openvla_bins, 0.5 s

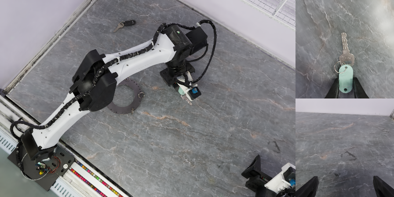R 377 211 675, 48 -61 64, 85 51 -15, 90. L 114 -45 797, 20 52 83, -87 49 -9, 21. Camera 769, 0 -27 -96

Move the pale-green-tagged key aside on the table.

128 128 128 128 128 128 255 125 132 128 128 117 93 57
